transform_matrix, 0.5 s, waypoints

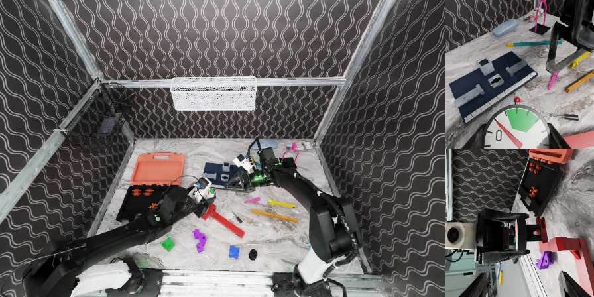R 298 -48 204, -12 93 -35, 33 -29 -90, 69. L 282 40 171, 67 -60 -44, -69 -73 -5, 55. Camera -82 -44 870, 66 4 -75, 3 -100 -3
right matrix: 0.935 0.333 -0.122 0.298 0.226 -0.293 0.929 -0.048 0.274 -0.896 -0.349 0.204; gripper: 0.069
left matrix: 0.295 -0.685 0.666 0.282 -0.335 -0.727 -0.600 0.040 0.895 -0.046 -0.444 0.171; gripper: 0.055

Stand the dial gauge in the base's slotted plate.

right matrix: 0.937 0.325 -0.132 0.297 0.231 -0.287 0.930 -0.047 0.264 -0.901 -0.344 0.204
left matrix: 0.184 -0.739 0.648 0.285 -0.294 -0.671 -0.681 0.010 0.938 -0.065 -0.341 0.199; gripper: 0.014
